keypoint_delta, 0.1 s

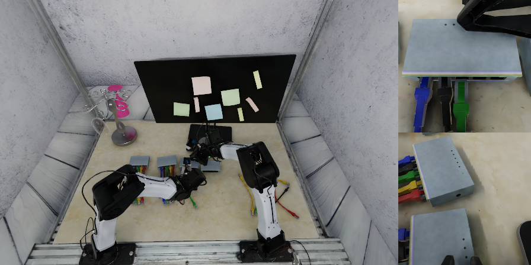R -43 827 569, -77 61 18, 22 -1 98, 12. L -61 853 470, 2 68 74, 100 1 -4, 6. Camera 877, 0 74 67, 100 1 0

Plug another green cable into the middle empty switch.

R498520495503502503502504494 L499503500495500500506500500
